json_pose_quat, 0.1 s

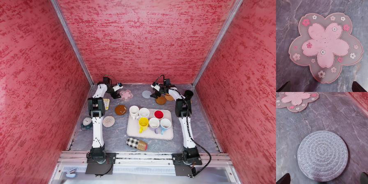R 582 -100 52, 28 76 -58, 94 -35 -2, 95. L 552 248 62, 29 -49 -82, -87 -49 -2, 85. Camera -149 37 928, 64 1 -76, 1 -100 0
{"right": {"position": [0.582, -0.100, 0.052], "rotation": [0.266, -0.735, -0.502, -0.370], "gripper": 0.095}, "left": {"position": [0.552, 0.248, 0.062], "rotation": [0.144, 0.823, -0.483, 0.262], "gripper": 0.085}}

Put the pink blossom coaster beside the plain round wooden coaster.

{"right": {"position": [0.583, -0.100, 0.049], "rotation": [0.265, -0.736, -0.502, -0.370]}, "left": {"position": [0.546, 0.244, 0.054], "rotation": [0.158, 0.824, -0.484, 0.248]}}
